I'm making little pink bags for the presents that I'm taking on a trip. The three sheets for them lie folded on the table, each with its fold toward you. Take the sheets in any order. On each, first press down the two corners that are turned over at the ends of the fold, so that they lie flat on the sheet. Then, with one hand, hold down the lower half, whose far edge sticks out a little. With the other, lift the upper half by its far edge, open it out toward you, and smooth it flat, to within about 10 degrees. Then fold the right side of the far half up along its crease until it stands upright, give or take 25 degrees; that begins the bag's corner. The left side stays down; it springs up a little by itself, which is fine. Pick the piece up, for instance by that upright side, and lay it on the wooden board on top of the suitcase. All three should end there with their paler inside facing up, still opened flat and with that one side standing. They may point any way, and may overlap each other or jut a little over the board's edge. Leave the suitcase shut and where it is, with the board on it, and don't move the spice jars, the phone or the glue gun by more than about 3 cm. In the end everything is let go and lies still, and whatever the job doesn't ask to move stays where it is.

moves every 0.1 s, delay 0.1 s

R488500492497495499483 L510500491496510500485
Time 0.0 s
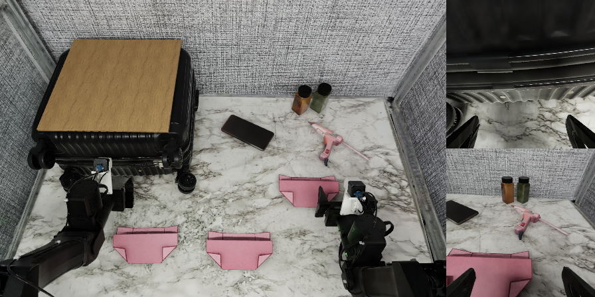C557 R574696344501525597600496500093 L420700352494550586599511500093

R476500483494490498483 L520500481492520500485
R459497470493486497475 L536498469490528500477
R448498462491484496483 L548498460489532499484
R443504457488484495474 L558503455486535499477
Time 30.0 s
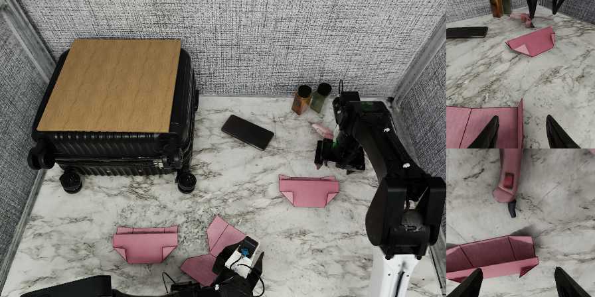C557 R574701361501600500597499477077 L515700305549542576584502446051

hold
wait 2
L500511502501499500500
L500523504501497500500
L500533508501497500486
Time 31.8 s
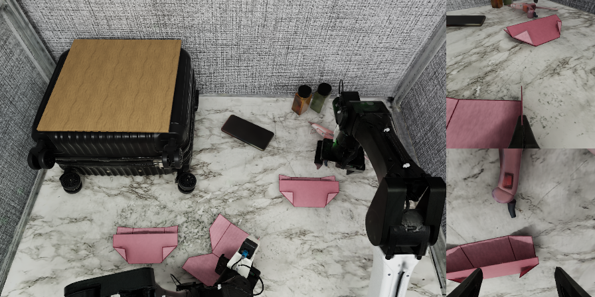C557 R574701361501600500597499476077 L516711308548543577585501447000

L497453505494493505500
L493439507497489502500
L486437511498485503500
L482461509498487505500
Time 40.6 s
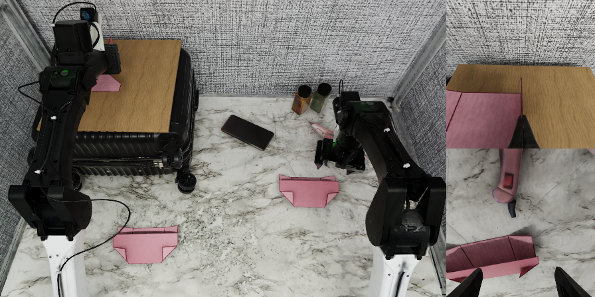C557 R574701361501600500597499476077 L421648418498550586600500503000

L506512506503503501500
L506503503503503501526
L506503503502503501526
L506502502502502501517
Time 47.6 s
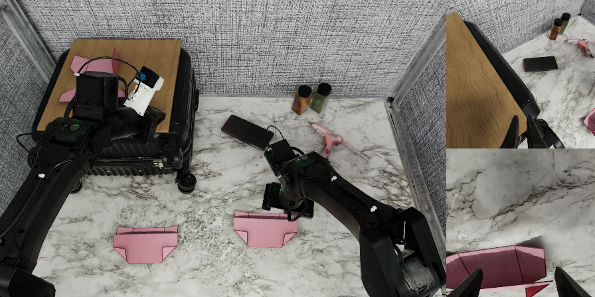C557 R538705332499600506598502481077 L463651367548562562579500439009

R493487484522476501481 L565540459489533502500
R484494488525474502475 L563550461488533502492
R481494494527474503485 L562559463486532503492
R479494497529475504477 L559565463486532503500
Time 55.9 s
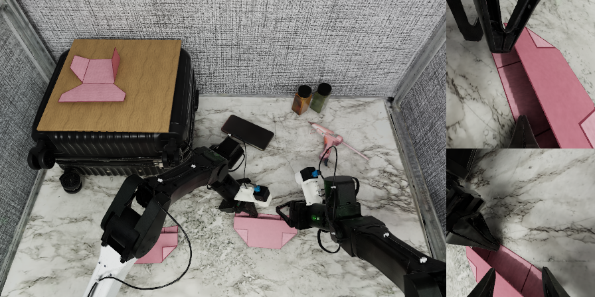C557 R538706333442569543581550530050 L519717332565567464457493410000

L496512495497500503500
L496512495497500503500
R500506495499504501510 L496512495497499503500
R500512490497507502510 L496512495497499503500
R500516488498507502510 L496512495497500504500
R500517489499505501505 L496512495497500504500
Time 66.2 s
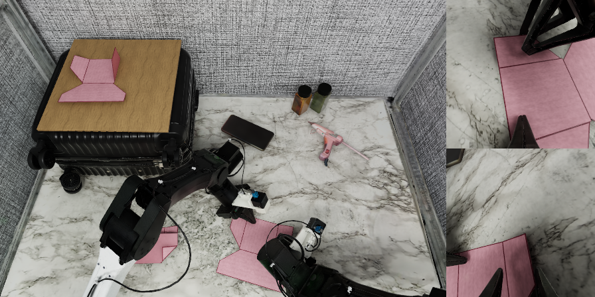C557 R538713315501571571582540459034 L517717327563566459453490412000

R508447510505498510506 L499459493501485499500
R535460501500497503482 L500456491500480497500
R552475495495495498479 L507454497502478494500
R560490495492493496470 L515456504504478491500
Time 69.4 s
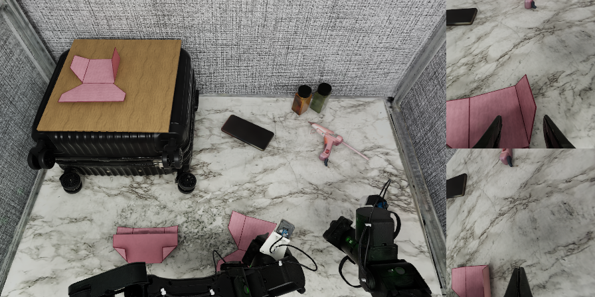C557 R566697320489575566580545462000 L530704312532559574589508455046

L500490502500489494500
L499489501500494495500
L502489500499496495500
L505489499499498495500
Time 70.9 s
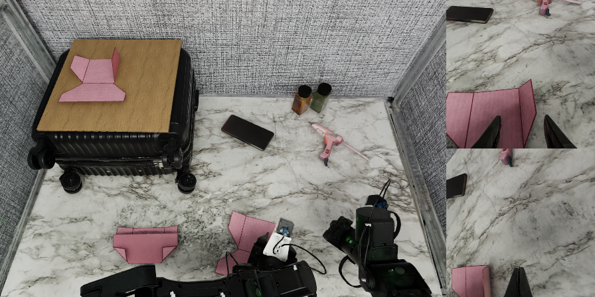C557 R566697320489575566580545462000 L531702312525557578594504467047

hold
hold
hold
hold
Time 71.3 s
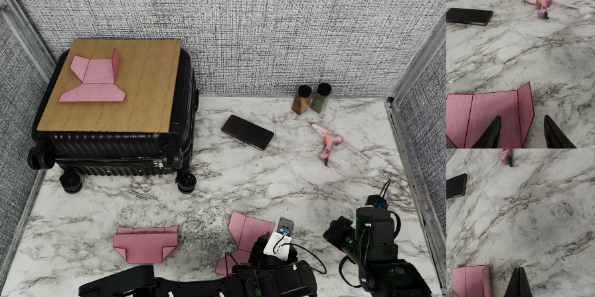C557 R566697320489575566580545462000 L531701313526557578594503467047

L499502500
L499502499
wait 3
L501502500500494500500
L503503501500488499500
L503503501501488500500
L500508502501491501500
L493514502500494504500
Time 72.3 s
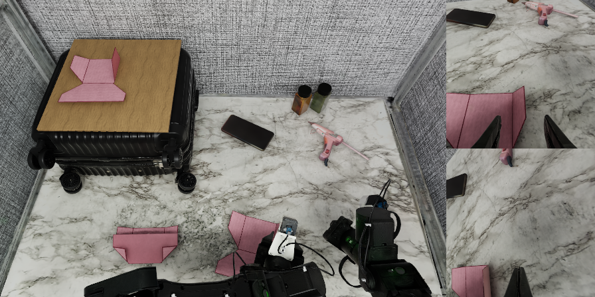C557 R566697320489575566580545462000 L534698312524555580596499472047

L493515503500496505500
L495514503500497505500
L496513503501497505500
L497510502501498504500
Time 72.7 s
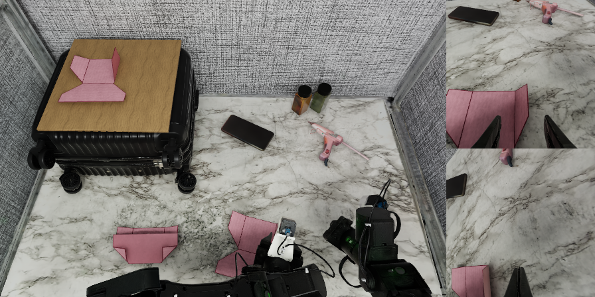C557 R566697320489575566580545462000 L532700312521556580597500475047

L499504501
L500498502
L501497501
L501498501
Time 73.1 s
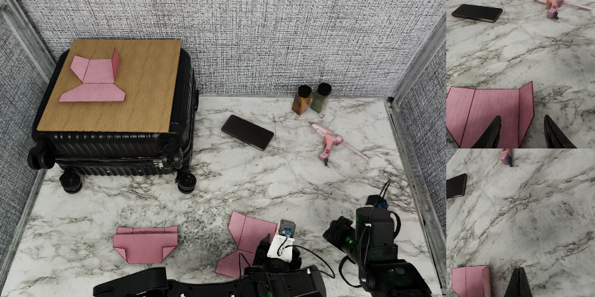C557 R566697320489575566580545462000 L532702312518556581597504476047

hold
hold
R511500499 L504501500498500507500
R522500499 L506502500496499514500
R531500499 L506504499495499521500
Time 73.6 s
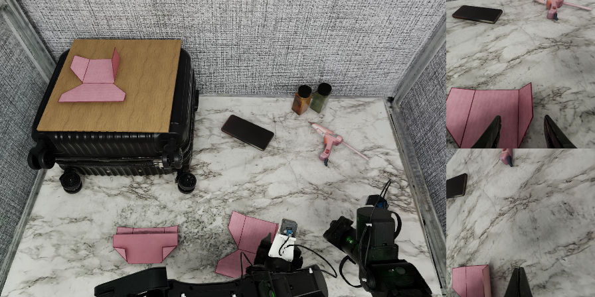C557 R568697320489574566580546461000 L533701313517557581597505477047

R531500498 L499510498493499526500
R516501498499494500500 L492523497497498533492
R503502497499493500500 L489533497501499538492
R495502497499493500500 L483540499503499538482
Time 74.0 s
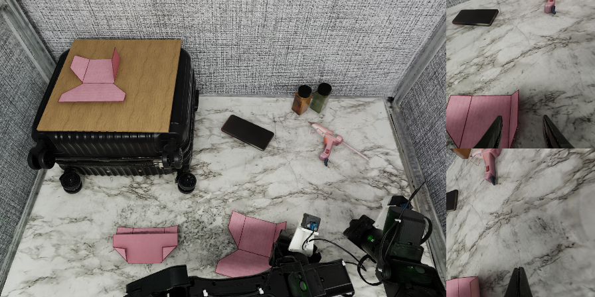C557 R578697321492574567578546458000 L540702314505561579595522478042

R495502497499495500500 L476540502504500535486
R496502497499497500500 L474528504503500525484
R497502497 L478515504502500515491
R498502497 L486505504501500508488
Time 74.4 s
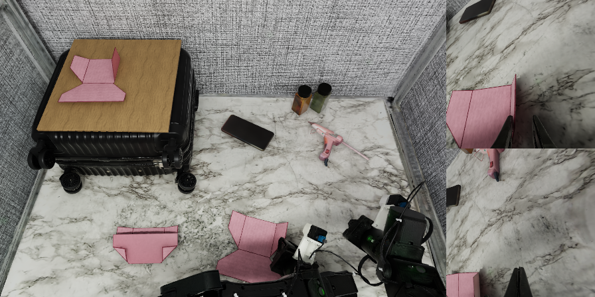C557 R577697321489574566579546461000 L537714314489557581586547479020

R499501498 L488504503501500507492
L490503503500500506500
L490503503500500505500
L490503503500500505500
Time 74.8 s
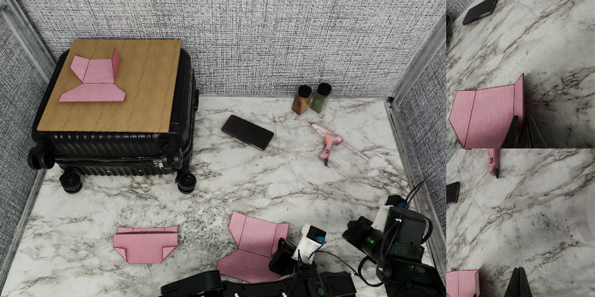C557 R577697320489575565580546461000 L536714314488556582585549479010

L490503503500500505500
L493501503500500504490
L496499501500500502490
hold
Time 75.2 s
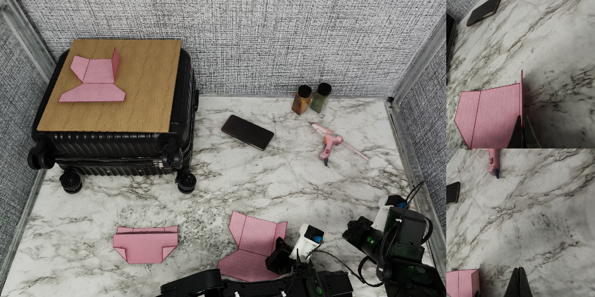C557 R577697320489575566580546462000 L534714315485554583582553480001

L501502498
L501502498
L501502498
L499501498496500490500
L498500499493500481500
L498500499491500473500
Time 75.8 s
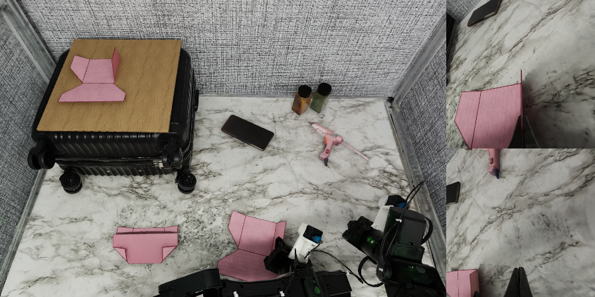C557 R577697320489575566580546462000 L532714315487555582584551480000

L504500502490500468500
L508500502490501465500
L511501501490501464500
L513499501491501473500
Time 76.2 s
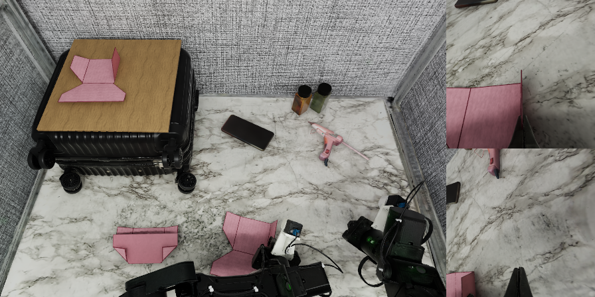C557 R577697320489575566580546462000 L528714315502563578594525478000

L514498500493501483500
L513493500493501490500
L510487498492501494500
L509474498493499495500
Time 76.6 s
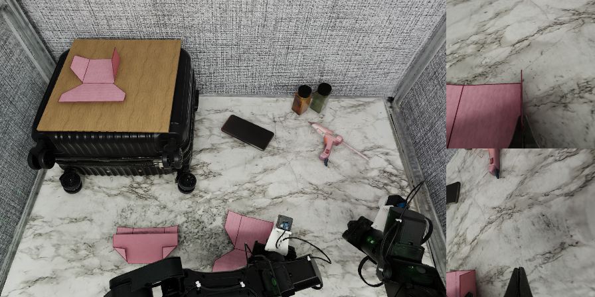C557 R577697320489575566580546462000 L529713316510566575597511477000

L508462498495498496500
L507465499497498496500
L505471500499498496500
L503481500500498496500
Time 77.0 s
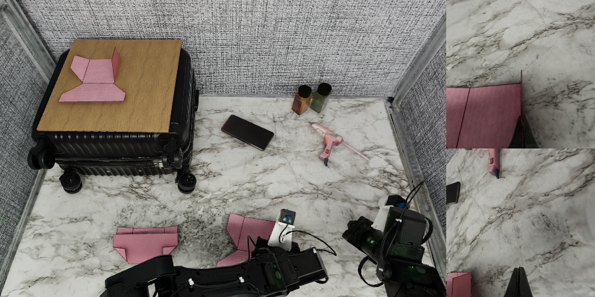C557 R577697320489575566580546462000 L530708316511570571597509477000

L503487500500498497500
L505486501501498496500
L506486502501499495500
L507486502502499495500
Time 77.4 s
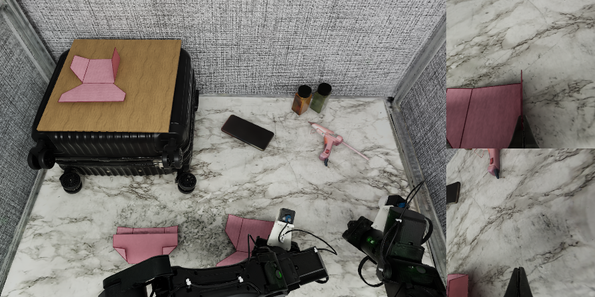C557 R577697320489575566580546462000 L530707315509571570597509478000

L505489501501499496500
L505491501501500497500
L503495501
hold
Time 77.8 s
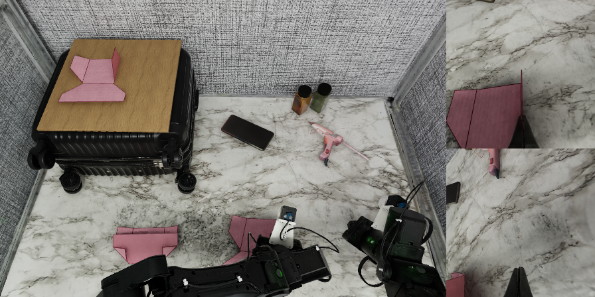C557 R577697320489575566580546462000 L531704316512570570597506478000

hold
hold
L499486501500499500500
L497472502499497501500
L491452506499495501500
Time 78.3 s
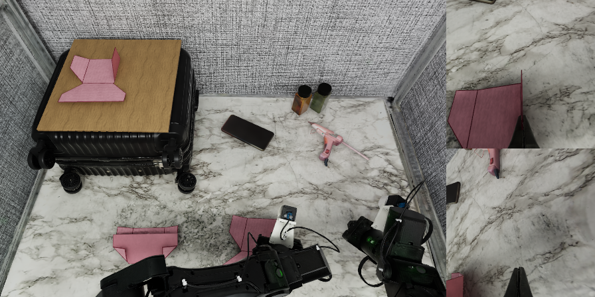C557 R577697320489575566580546462000 L531702316512570570598506479000

L483438508499494501500
L471436511499493502500
L464441513498492504500
L470467509498494506500
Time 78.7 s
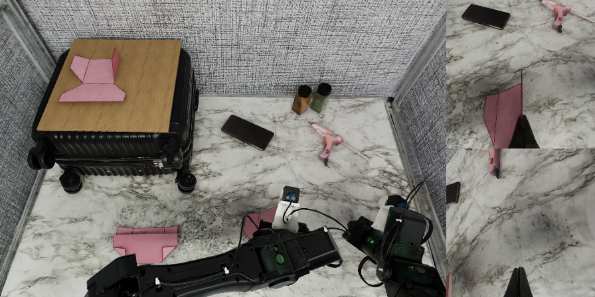C557 R577697320489575566580546462000 L530681319512569572599500483000

L478491503498496508500
L486509498497498508500
L491513498498499507500
L494511499499499505500
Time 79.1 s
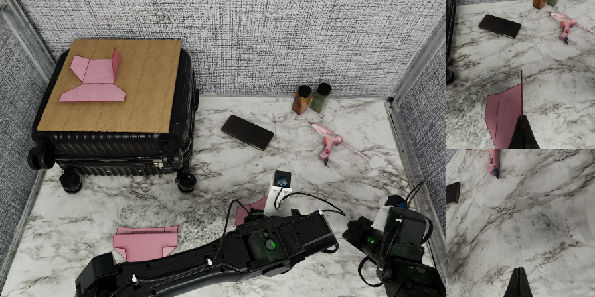C557 R577697320489575566580546462000 L525673321508570571599502487000

L496510500499499504500
L497510500499499504500
L498509500499499503500
L499508501
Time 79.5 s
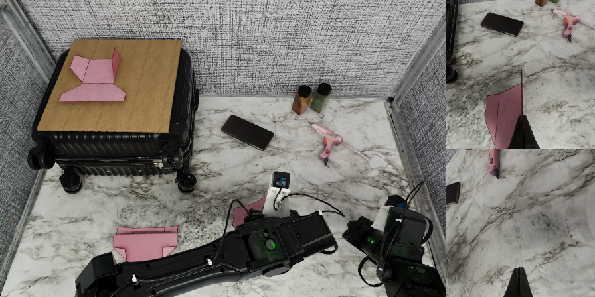C557 R577697320489575566580546462000 L524674320507571570599503487000

L500507501
L501504501
L500502501
hold
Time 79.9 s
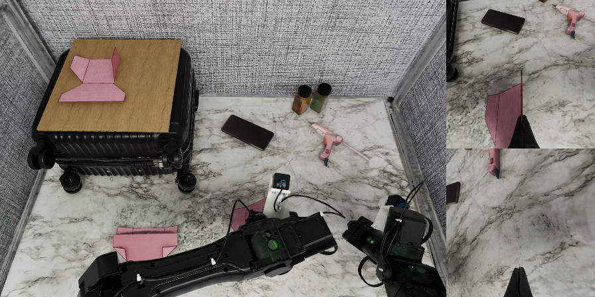C557 R577697320489575566580546462000 L524676320505571570599505488000

hold
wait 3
L481510500501499500500
L461521500502497500500
L470531499501497499500
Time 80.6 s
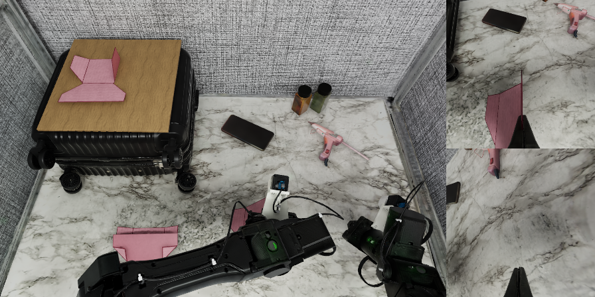C557 R577697320489575566580546462000 L521679320502572570599508488000

L495524502503498495500
L526520503504500491500
L534528500503500493500
L533539497501500497500
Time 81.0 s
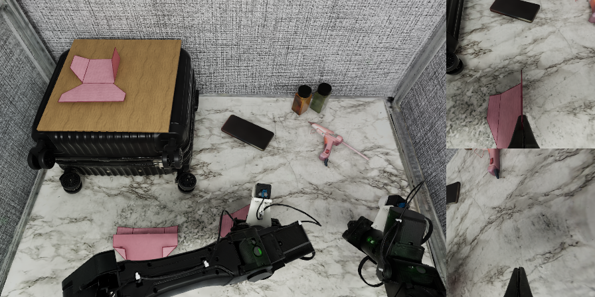C557 R577697320489575566580546462000 L516689321500571571599508492000

L532540496
L526534498501500496500
L522531500502500495500
L516526500504500495500
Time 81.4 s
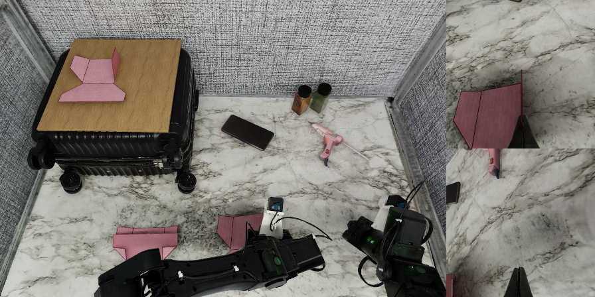C557 R577697320489575566580546462000 L523704320499571570599510491000

L513525499506500495500
L508519497505501496500
L505516497503501498500
L503509498502500498524
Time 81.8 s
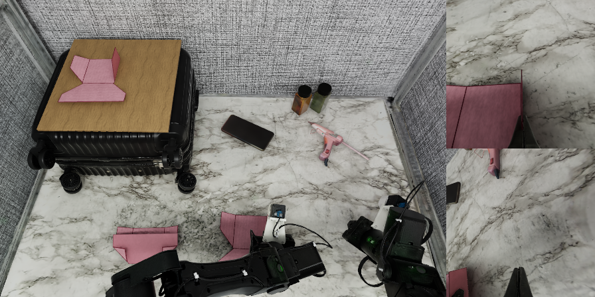C557 R577697320489575566580546462000 L526710320502568573599507491000

L502505499501500499524
L501505498500500500516
L500506497
L500506497
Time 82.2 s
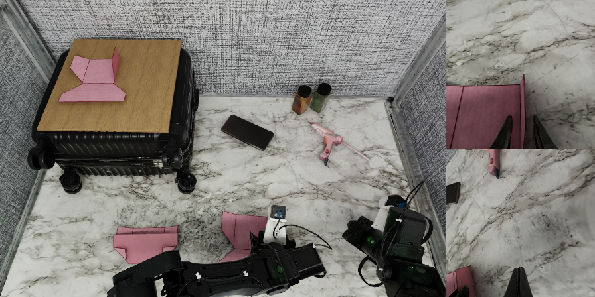C557 R577697320489575566580546462000 L527711320502567574600505492023

L500505497
L500507497508501498500
L500508498517501495500
L499508498522501495500
